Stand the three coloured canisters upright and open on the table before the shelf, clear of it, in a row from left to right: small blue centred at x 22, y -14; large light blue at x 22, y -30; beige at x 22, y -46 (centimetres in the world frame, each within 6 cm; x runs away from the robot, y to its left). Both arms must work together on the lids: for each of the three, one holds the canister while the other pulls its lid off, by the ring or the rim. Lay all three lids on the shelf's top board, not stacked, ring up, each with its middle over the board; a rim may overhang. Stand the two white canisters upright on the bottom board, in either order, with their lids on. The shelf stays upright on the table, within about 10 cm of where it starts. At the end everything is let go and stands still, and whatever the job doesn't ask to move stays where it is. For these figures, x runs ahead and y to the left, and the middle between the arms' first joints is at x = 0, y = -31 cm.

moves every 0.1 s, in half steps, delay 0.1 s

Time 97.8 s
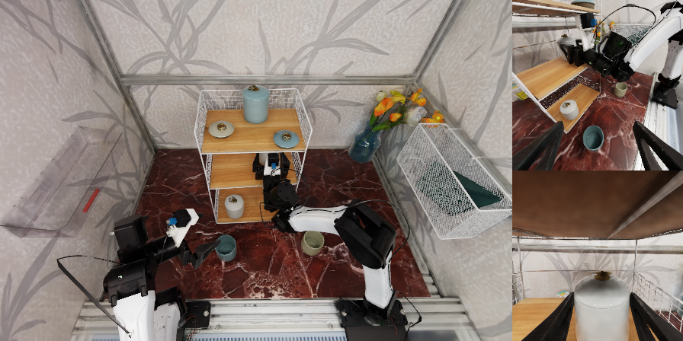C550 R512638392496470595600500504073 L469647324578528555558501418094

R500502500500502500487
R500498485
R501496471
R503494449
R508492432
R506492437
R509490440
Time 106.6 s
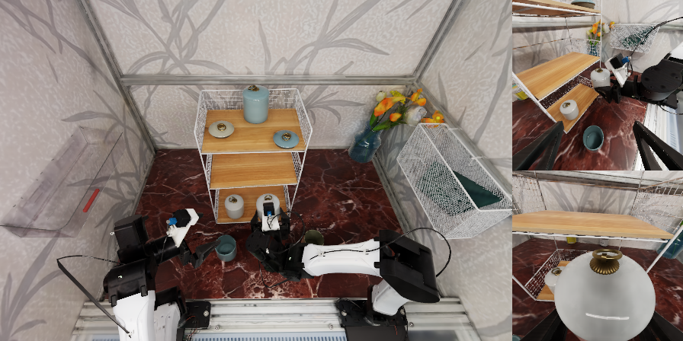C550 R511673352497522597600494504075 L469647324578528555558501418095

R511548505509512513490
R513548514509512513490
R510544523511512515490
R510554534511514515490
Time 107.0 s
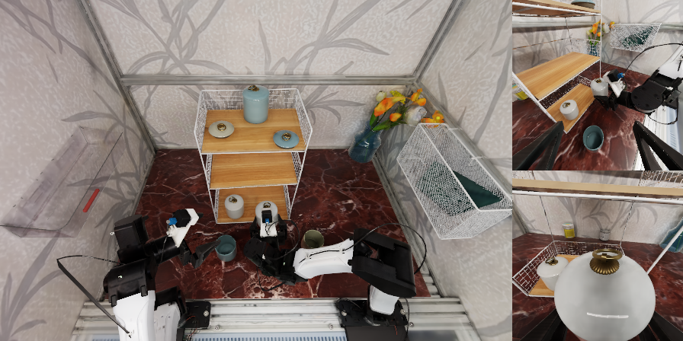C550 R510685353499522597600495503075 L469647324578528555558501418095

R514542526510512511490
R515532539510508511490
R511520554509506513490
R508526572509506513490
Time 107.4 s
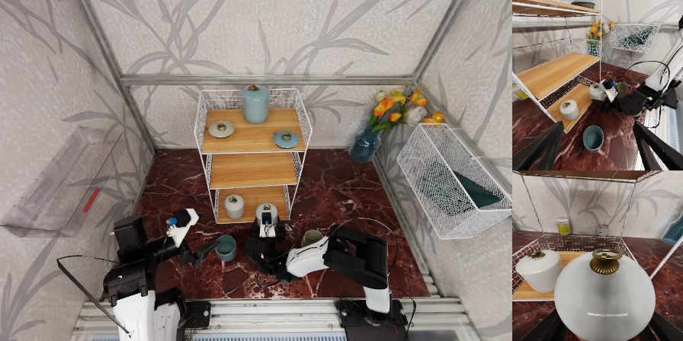C550 R512695359503521598600496498075 L469647324578528555558501418095

R504520557508504510490
R493508558508500510490
R487492559509498513490
R486490562509496515490
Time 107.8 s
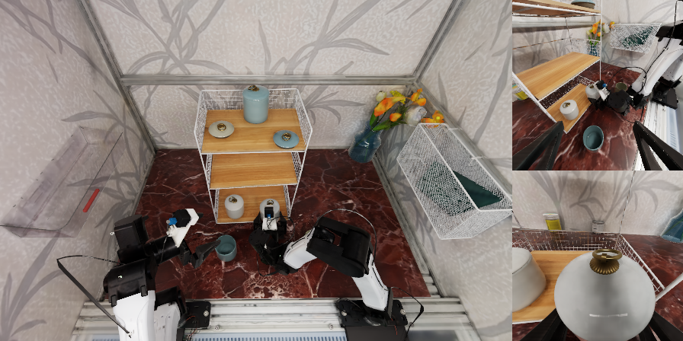C550 R514702368505521598600495496075 L469647324578528555558501418095

R493494558507498512490
R497494545506498510490
R490498529508496508490
R487498517508496508490
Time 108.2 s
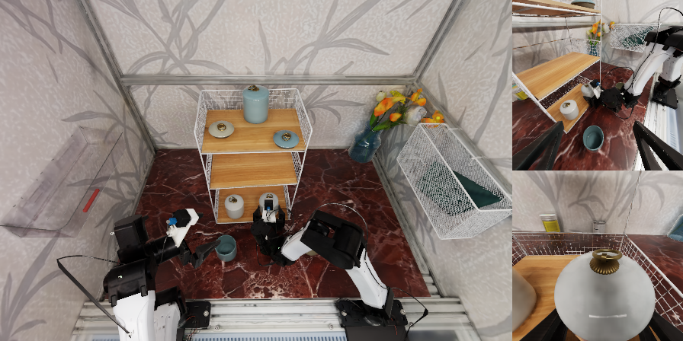C550 R514705376505521598600496496075 L469647324578528555558501418095

R491500512508498508490
R493498511508500510490
R495494513508500510490
R497498512506500508490
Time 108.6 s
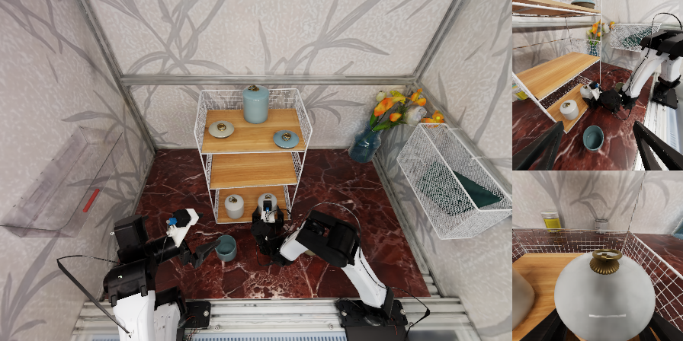C550 R513707376504521598600497497075 L469647324578528555558501418095

R499504512504500507490
R500504508505500505490
R502502507
R503502503
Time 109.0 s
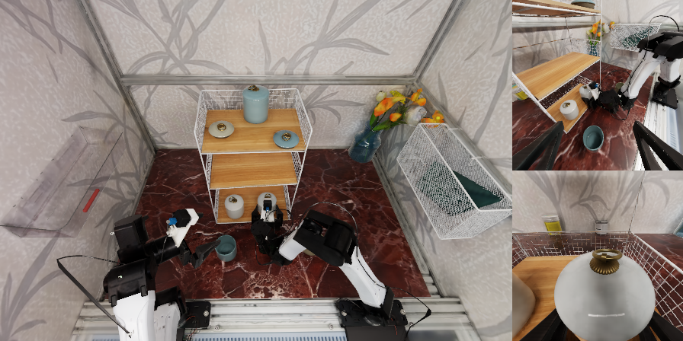C550 R513707378504519598600500496075 L469647324578528555558501418095

R503502503
R503502503
R503502503
R503502503
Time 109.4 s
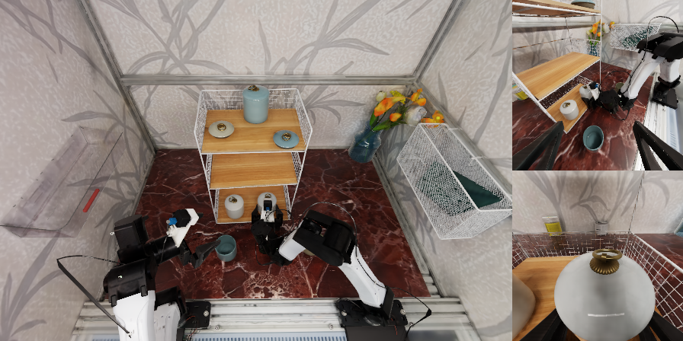C550 R513707378503518598600500496075 L469647324578528555558501418095

hold
hold
hold
hold
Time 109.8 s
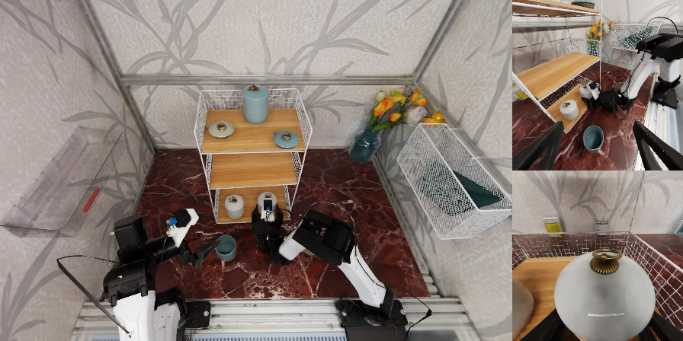C550 R513707378503518598600500497075 L469647324578528555558501418095

hold
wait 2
R502502499500500500520
R502502499498500499520
R501502498498500499515
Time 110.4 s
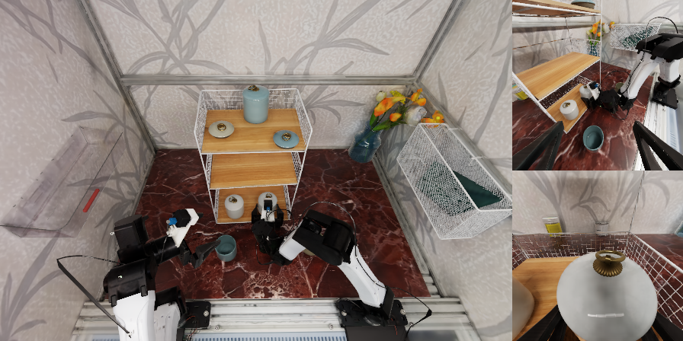C550 R513707378503518598600501497093 L469647324578528555558501418095

R501504496
R501504496
R501504496
R499492471 L505476512501492498500
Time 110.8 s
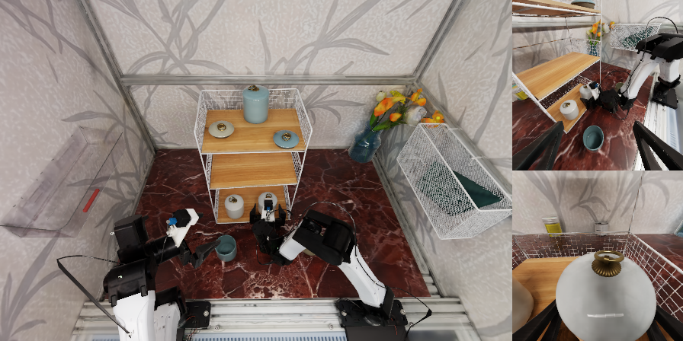C550 R513708378503518598600500497094 L469647324578528555558501418095

R496482443 L512454524501484496500
R497452410 L520416542505472497500
R488418389505502505500 L516386564508458494500
R500388399506494508500 L511360584510444492500
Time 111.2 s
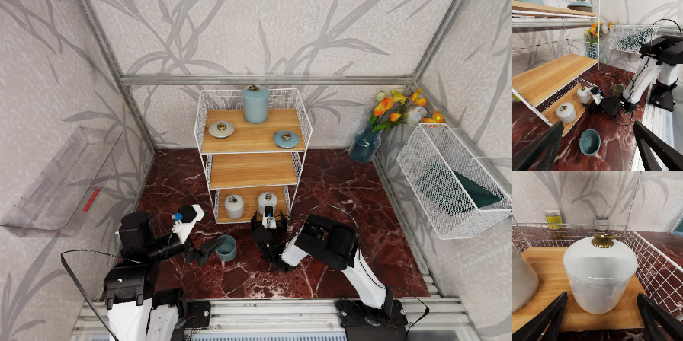C550 R512705366501521598600497500094 L475640324578528555557500418095

R520382416504486507500 L502356602509432488500
R535410445501480502500 L495376600507432489500
R533436467500476500500 L484392593509434490500
R519460474497468497500 L479400581509438490500
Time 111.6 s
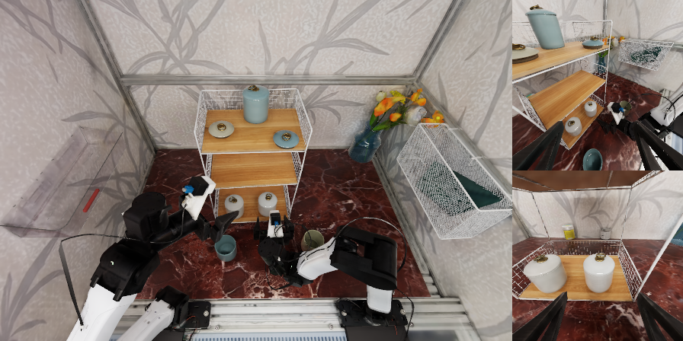C550 R517689354491519598600501509094 L481622335567526569571500430095

R506476483499474498500 L475424557511452490500
R504468486500472500500 L483422549511458490500
R502462484499468502500 L488420546510460492500
R510458478499462502500 L497402551512460493500
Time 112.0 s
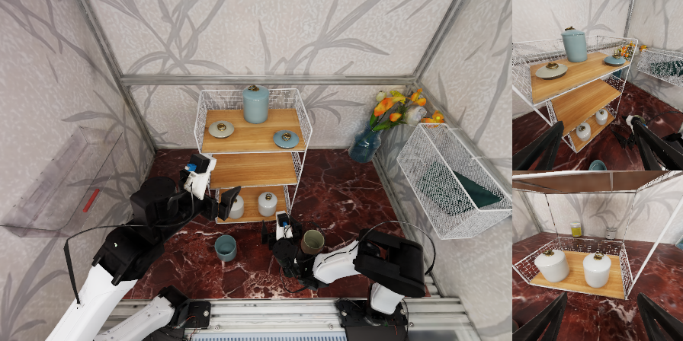C550 R520688351479522595598498522094 L481611342554523581583501444095

R502460484501470504500 L494430540508468494500
R504460478501462502500 L487448540505468495500
R510462471499454498500 L489456541503472497500
R524454463499446498500 L497442545505474495500
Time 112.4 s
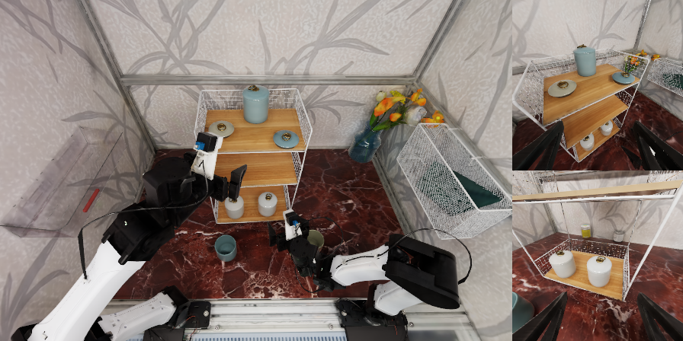C550 R525682349464522591593500537094 L484603350544522587589502454095

R521446460499440498500 L500436546508474494500
R515456452498436493500 L503450550507476496500
R512472447495432488500 L504462555505480495500
R511482441491430485500 L505466559505482495500
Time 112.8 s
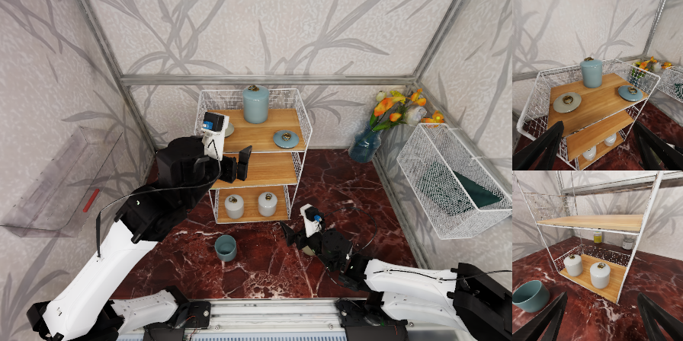C550 R532669346444518581583503556094 L487597357537520591592502462095

R512488437492428483500 L507464562506484493500
R510488430490424483500 L507466568508486494500
R506476429491424485500 L508470572508488492500
R491472438496438493500 L503474552508492492500
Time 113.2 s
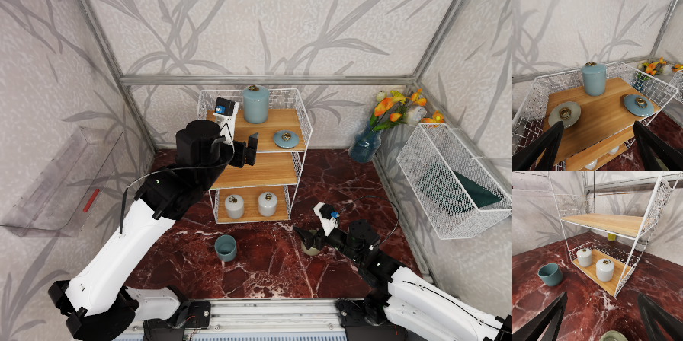C550 R540666342427525564566501575094 L490596368532522592594502467095

R490470435497440495500 L506474547508496492500
R493474438499444498500 L508470539510498492500
R505462450500450500500 L510466542510498492500
R501460457504458501500 L509472536510498492500
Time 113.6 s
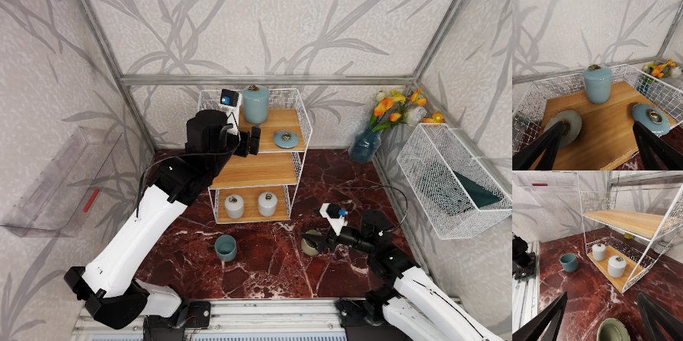C550 R542664336417528547550502587094 L492596375530521593595502468095

R495462455506460502500 L506476531508498494500
R496470460504464501500 L504476526508498494500
R500472467504470501500 L502472525510498494500
R499470471503474503500 L502474523510498494500
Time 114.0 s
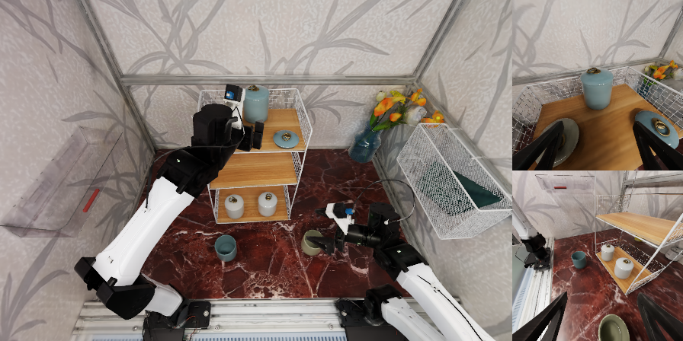C550 R543661333411529536538502592094 L493597379530522593595502469095

R499470471505474503500 L502476523510498494500
R501470473505476503500 L503474521510500494500
R499472479505482503500 L501474519510498494500
R495476480505486503500 L500472516510498494500
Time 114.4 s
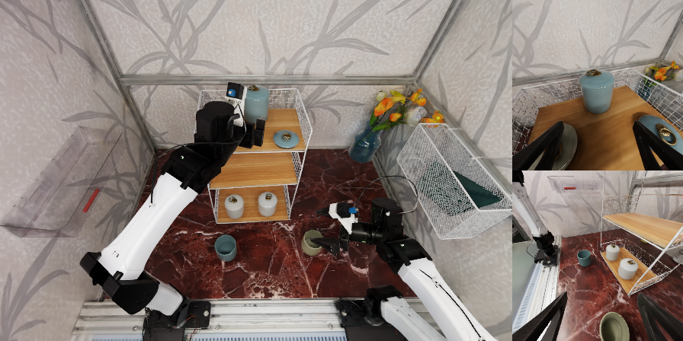C550 R544660331409529529532503595094 L494597382531521593595501468095

R494478482505488503500 L499472512509498496500
R493478486505490503500 L497474510509498496500
R495476488505492503500 L496476507507498496500
R494474490507492504500 L496476507507498496500
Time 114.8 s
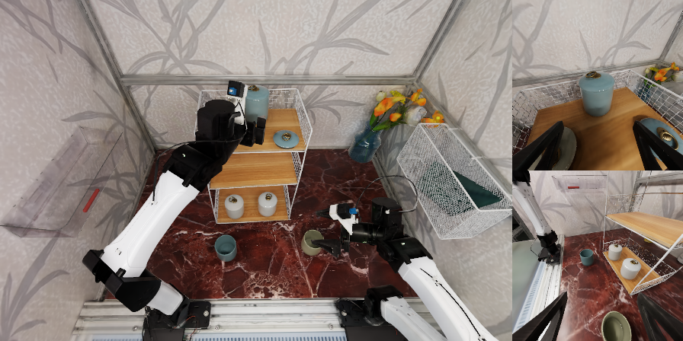C550 R544660330408530527529503596094 L494597382531521593595501468095

R496480493505494503500 L496476507507498496500
R497488495503496503500 L496478507507498496500
R499496498 L497482505507498498500
L497488503
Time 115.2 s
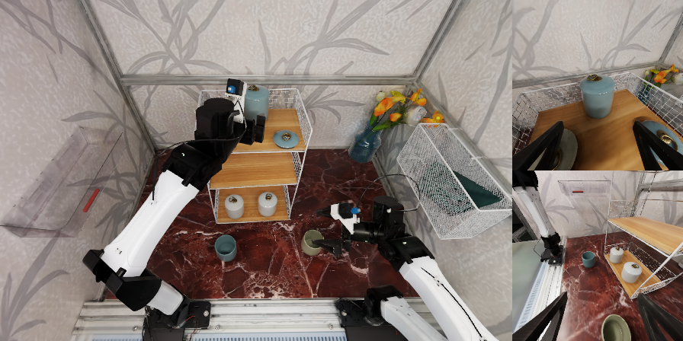C550 R543657329407528525527502596094 L494595383531519593595500469095

L499492502
L499496502
hold
hold
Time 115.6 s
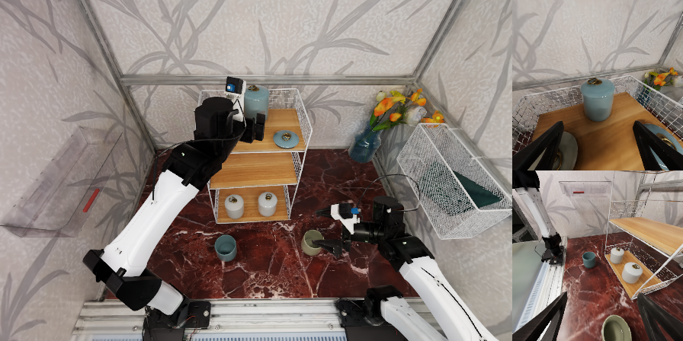C550 R543657329407527525527502596094 L494594383531517594595500469095

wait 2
L506502526
L515504554
L522510576
L528520575
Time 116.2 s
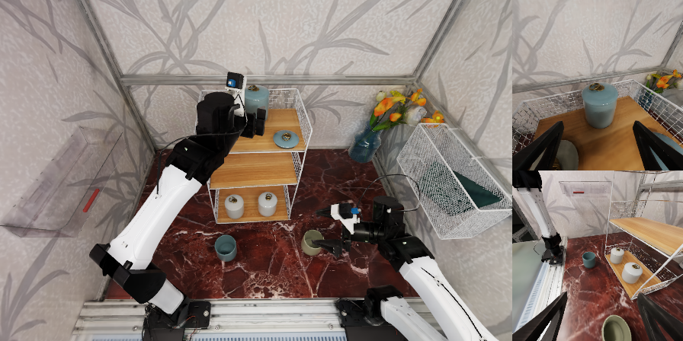C550 R543657329407527525527501596094 L495593391529516594596500471095

L527520561
L523510545
L514498524
L510500517
